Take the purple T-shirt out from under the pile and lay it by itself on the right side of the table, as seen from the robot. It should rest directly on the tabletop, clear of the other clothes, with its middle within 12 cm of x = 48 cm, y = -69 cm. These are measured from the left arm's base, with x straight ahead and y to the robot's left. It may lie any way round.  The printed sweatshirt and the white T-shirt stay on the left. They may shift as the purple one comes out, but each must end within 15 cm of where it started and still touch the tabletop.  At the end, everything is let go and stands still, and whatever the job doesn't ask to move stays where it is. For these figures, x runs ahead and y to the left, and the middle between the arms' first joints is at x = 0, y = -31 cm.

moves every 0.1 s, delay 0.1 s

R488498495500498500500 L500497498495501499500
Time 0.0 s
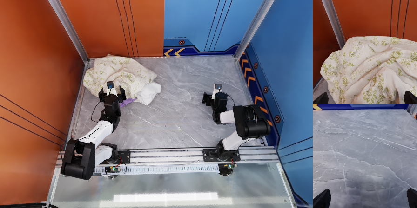C561 R588726393510544589599494491094 L433694384473517595596514525094

R477496490500496500500 L499494495491502497500
R466493484500494501500 L500487494488504496500
R464488483501495501500 L500483494486505494500
R467487483501496501500 L500490492483505494500
R468490482500497500500 L501497490480506493500
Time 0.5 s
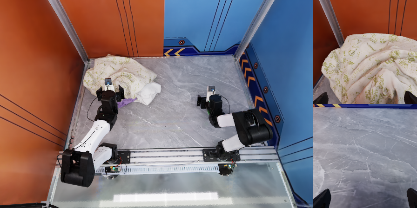C561 R575725388500545590600495503094 L432689383476527593597514521094

R470493481499498500500 L502500488479506493500
R469494480498498500500 L502498487479506493500
R470494480498499500500 L502496487480506493500
R470493481499499500500 L502497487480506493500
R470490484500499500500 L502498487480505493500
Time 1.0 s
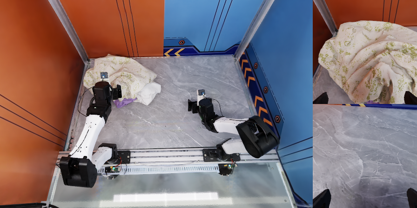C561 R558723379489546588599496515094 L432685380484548586599510512094

R470487486501499500500 L503498486480506493500
R468482489502499501500 L503496486480506493500
R466480489502499502500 L503496485481506493500
R466480489502499502500 L503497486483505495500
R466481488502500502500 L504499487486505496500
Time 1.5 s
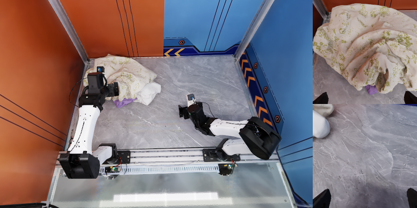C561 R540721370479549585596496527094 L432681377493568573600504506094

R467482488502500502500 L503499488488504496500
R466485489502499501500 L502499491492503497500
R466488490501499500500 L501499494495502498500
R465489490501499500500 L501499496497502499500
R463488492501498501500 L500497498
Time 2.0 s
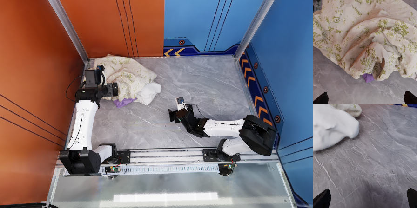C561 R524718362470549582593497536094 L432682375498575566600501502094

R462488494501498501500 L500495499
R461489495501497501500 L500494500
R459491497502497501500 L500495500
R458492499502497501500 L500498500
R457493501502497501500
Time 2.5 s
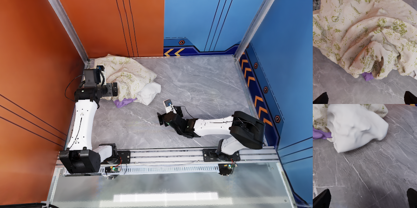C561 R509717358463550578590498544094 L432681374498576565600501502094

R456493504503498502494
R455493505504497503494
R454494506504497503500
R452494509504497504495
R450492512505496504495
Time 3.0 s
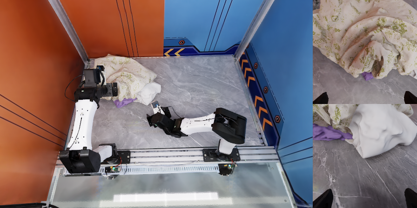C561 R490720358458550576587497549087 L433681374499576565600501501094

R449493512505495504500
R449495512504494504500
R449496512504493504500
R449496512504493504500
R452496512504494503492
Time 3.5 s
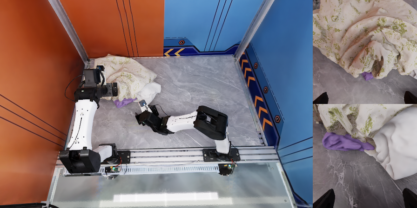C561 R474722362454548574584498554084 L433681374499576565600501501094

R457496511504494503492
R463495509503495503500
R470494508503496503500
R474494507503497502500
R482493505503498502500
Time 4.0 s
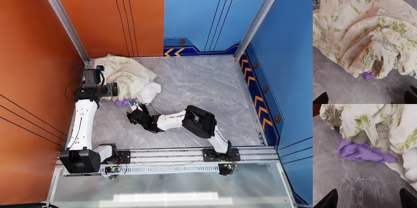C561 R460724365448546572580499559077 L433681374499576565600501501094

R484494504503498501500
R486495504502498501500
R484495505502498501500
R485496505502498501500
R485496504502498501500
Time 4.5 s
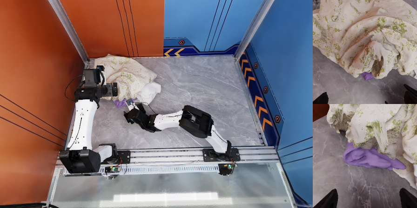C561 R455724366446545571579499561077 L433681374499576565600501501094

R486497504
R488497504
R491496503
R494496503
R495496502
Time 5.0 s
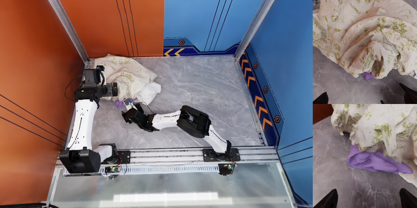C561 R453725367445545570579500562077 L433681374499576565600501501094

R495495502
R495495502
R496496502
R498498501
hold
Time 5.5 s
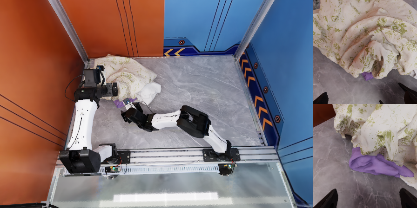C561 R452723367444544570578499562077 L433681374499576565600501501094

hold
hold
hold
hold
L496501513501502500486
L492503526501503500486
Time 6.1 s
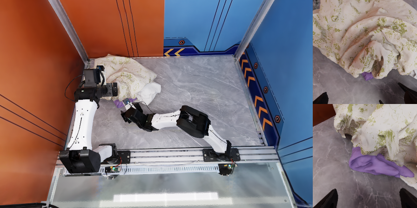C561 R452724367444544570578499562077 L432681375499576565600501501088

L489505538501505500470
L489504543501507500477
L491502544503509500488
L492500545503510500476
L492500545503510499477
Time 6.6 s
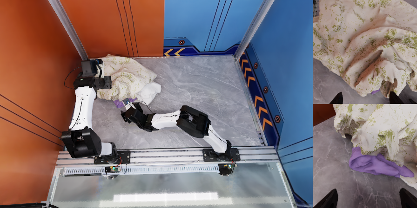C561 R452724367444544570578499562077 L427684389501577563600501498052

L492501545503510499488
L492504544503510499475
L494507542502510499476
L494508542502510499488
L496513541502509499489
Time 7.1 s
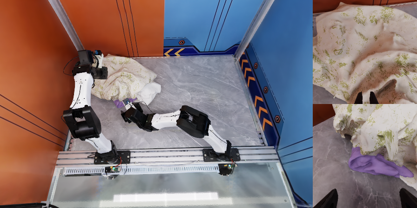C561 R452724367445544571578499562077 L422687407507577564599500489010

L498518539502508499489
L500522537502507499500
L503527534502505499500
L505529532502504499500
L507531531502503499500
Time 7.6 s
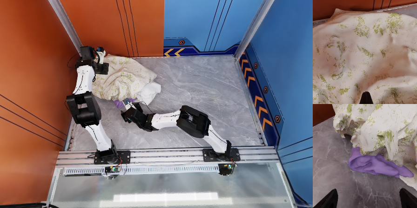C561 R452724367445544571578499562077 L419698422511577563599500483000

L508532530503502499500
L510533529503502500500
L511529525503502500500
L509530519
L506530515
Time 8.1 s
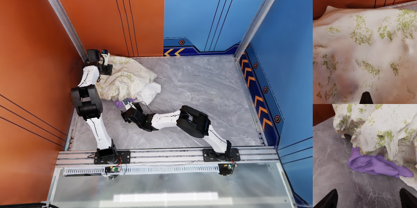C561 R452724367445544571578499562077 L421711432512577563598500481000

L504532509
L504538504
L500541502
L494545501496499499500
L486539503495499499500
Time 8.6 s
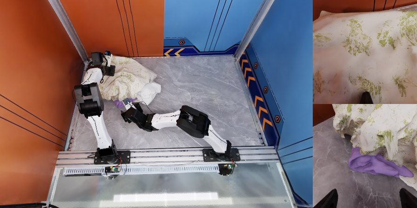C561 R452724367445544571578499562077 L422717436514573567598501479000

L476528506496498500500
L468525508496497501500
L462524508495497501500
L468524502494497502500
L469524500493496502500
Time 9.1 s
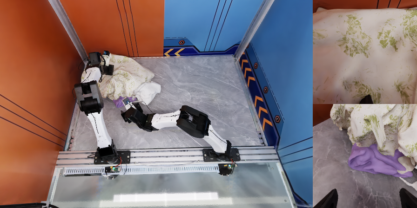C561 R452724367445544571578499562077 L418719442517571568597498477000

L471525497493497502500
L472525497492497502500
L475524495493497502500
L477525494492496502500
L478525493492496501500
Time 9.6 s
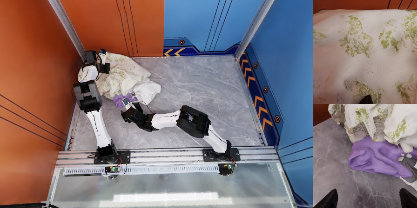C561 R452724367445544571578499562077 L413719445517571569597499477000

L477525494492496501500
L476525494493496501500
L475525495493496502500
L475525494493496502500
L477525493493496502500
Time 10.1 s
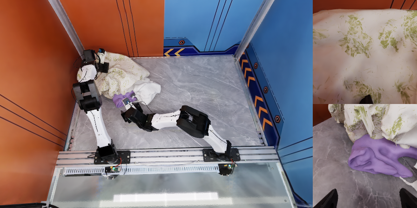C561 R452724367445544571578499562077 L410719446517571568597498477000

L481525491493496502500
L483525490493496502500
L483525490493496502500
L483525490493496502500
L483525490493496502500
L483525490493496501500
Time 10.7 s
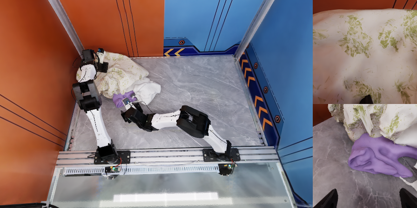C561 R452724367445544571578499562077 L409719447517571568597499477000

L484524490493496501500
L484524490493495501500
L484524490493495501500
L484524491493495501500
R491502508500501500500 L484524491492495502500
R482504516500503500500 L484524491493495502500
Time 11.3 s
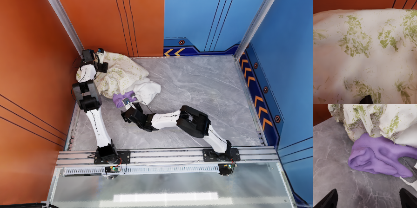C561 R451723367445544571578499562077 L409719447518571568597499476000

R475507525500504499500 L484524490493495502500
R477515530499505497500 L484524490493495502500
R485520532498505495500 L484524490493495502500
R491521531498504495500 L484524490493495502500
R495522527498503495500 L484524490493495502500
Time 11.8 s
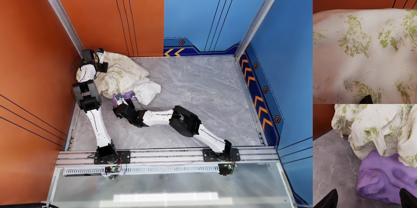C561 R438723377446541573580501559077 L409719447518571568597499476000

R496521523498502495500 L484524490493495502500
R498524516498501496500 L487518491493495502500
R501526509498500496500 L490512492493495502500
R504522507498499496500 L491513492493495501500
R503519506 L493509493493496501500
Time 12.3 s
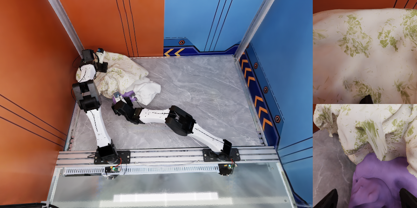C561 R436730382448543574582499558077 L409719447517571568597499477000

R502515505 L496505493493496501500
R501515504 L497502494494496501500
R500513504 L497503494495496501500
R500510504 L500500495496497500500
R500506504 L503497496496498500500
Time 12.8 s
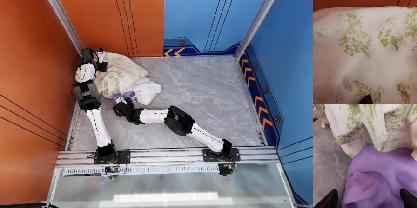C561 R437733382449544574582498557077 L408719446515573566598500478000

R499503504 L504495497496498500500
R499503504 L506493498497498500500
R499503504 L508493499
R500503504500499501460 L508493500
R500502503500500501460 L509493501
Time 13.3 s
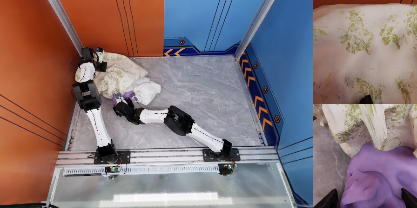C561 R436734383448544574581498558068 L407718446513576564598500480000

R501503501500500500460 L509494501
R504509501499501498462 L510494501
R504510501498500498465 L510493502
R504510501498500498467 L510494502
R504509500498500498467 L508494501
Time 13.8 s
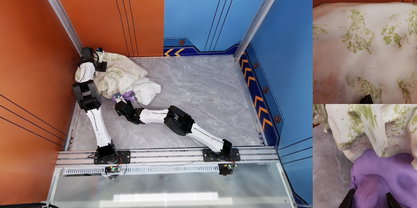C561 R435732383447542574581499559034 L406718445511577563598500482000

R504510500498500498467 L505495501
R504509500 L506495501
R504509500 L505495501
R504509500 L505495501
R504509500 L504496501
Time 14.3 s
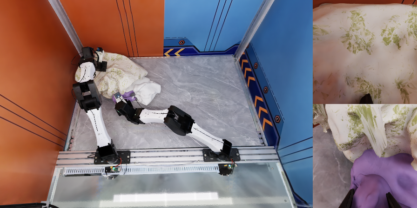C561 R436732383447542574581499559034 L407718445511577563598500483000

R504509500 L502496501
R504509500 L501496500
R504508500 L501496500
R504508500 L501496500
R504508500 L500496500
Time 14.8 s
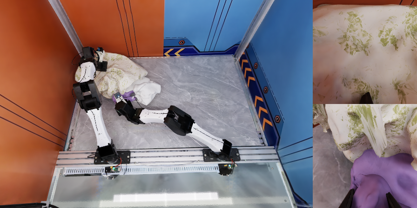C561 R436732383447542574581499559034 L408718446512576563598500482000

R504508500 L500497500
R504508500 L500497500
R504508500 L499497500
R504508500 L499497500
R504508500 L499497500
R504508500 L499497500
R504508500 L499497500
R504508500 L499497500
R504508500 L500497500
R504508500 L500497500
R504508500 L500497500
R504508500 L499498500
R504508500
R504508500
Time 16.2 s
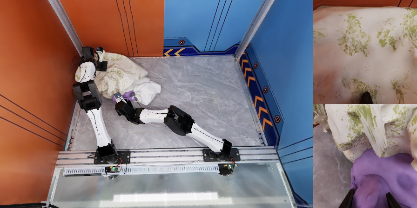C561 R436732383447542574581499559034 L408717446512576564598499482000

R504508500
R504508500
R502505500499501498519
R501502500499501498519
R501502500499501498539
R499497499500501499523
R496493497501500500512
